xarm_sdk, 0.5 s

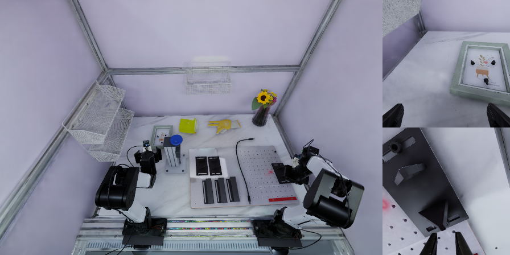R 220 -431 52, 10 -4 -99, -42 -91 -1, 19. L 375 347 95, 89 32 -33, 29 -95 -12, 95. Camera -117 64 879, 65 3 -76, 2 -100 -3
right.set_servo_cartesian([220.0, -431.4, 52.0, -179.5, -6.1, -24.6])
right.set_gripper_position(167)
left.set_servo_cartesian([375.1, 347.0, 95.2, -160.2, -69.2, -1.3])
left.set_gripper_position(850)

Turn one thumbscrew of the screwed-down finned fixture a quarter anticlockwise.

right.set_servo_cartesian([220.6, -430.7, 37.1, -179.6, -6.0, -24.4])
left.set_servo_cartesian([375.2, 347.0, 95.4, -160.2, -69.2, -1.3])
